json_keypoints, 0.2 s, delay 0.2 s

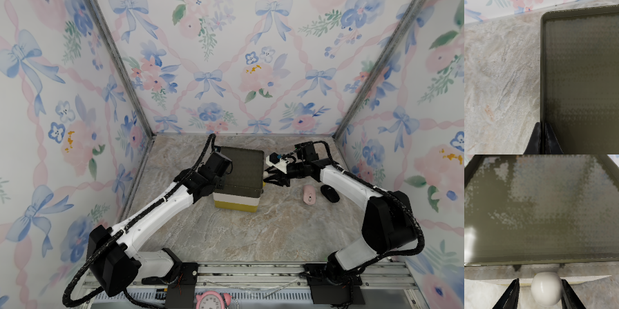R 333 -69 178, 14 83 -54, 99 -16 0, 41. L 310 152 223, 69 -1 -72, -13 -99 -11, 5. Camera -112 85 859, 64 -1 -77, 0 -100 1
{"right": {"points": [316.6, -168.9, 242.6, 303.0, -64.2, 178.0, 363.4, -74.3, 177.9]}, "left": {"points": [226.8, 153.3, 310.1, 307.9, 139.6, 221.9, 311.2, 163.9, 224.5]}}

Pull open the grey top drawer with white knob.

{"right": {"points": [325.2, -159.3, 242.2, 315.8, -54.4, 178.7, 369.1, -64.0, 178.0]}, "left": {"points": [226.8, 153.3, 310.0, 308.3, 141.9, 222.1, 310.9, 161.6, 224.3]}}
